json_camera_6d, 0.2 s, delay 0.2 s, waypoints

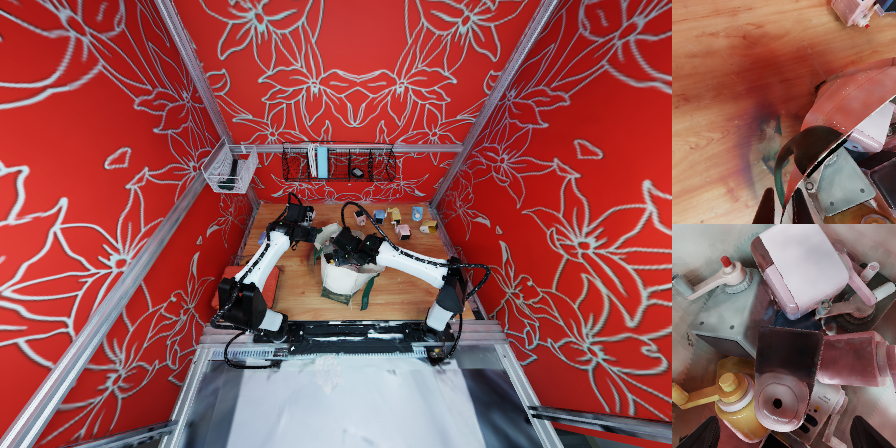R 40 141 810, -22 22 95, 96 -11 25, 79. L -107 48 844, 28 12 95, 94 16 -30, 10. Camera 879, 1 -64 -77
{"right": {"position": [0.040, 0.141, 0.810], "rotation": [-0.160, -0.970, 0.184, 0.963, -0.112, 0.246], "gripper": 0.079}, "left": {"position": [-0.107, 0.048, 0.844], "rotation": [0.187, -0.980, 0.072, 0.942, 0.158, -0.297], "gripper": 0.010}}

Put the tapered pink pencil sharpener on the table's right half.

{"right": {"position": [0.043, 0.145, 0.823], "rotation": [-0.157, -0.971, 0.183, 0.970, -0.117, 0.213], "gripper": 0.078}, "left": {"position": [-0.108, 0.048, 0.844], "rotation": [0.189, -0.979, 0.073, 0.938, 0.158, -0.309], "gripper": 0.000}}
